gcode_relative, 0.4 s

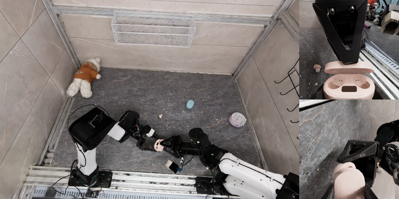R 148 -40 117, 17 86 -47, 28 42 86, 40. L 162 -5 88, -43 -90 -9, -90 43 9, 59. Camera -84 40 869, 55 1 -83, 5 -100 3

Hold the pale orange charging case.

T1 G91 G1 X0.3 Y-0.1 Z0.0 A0.0 B0.0 C0.0 S35.0
T2 G91 G1 X0.9 Y-0.4 Z1.2 A-0.2 B-0.3 C0.1 S50.3
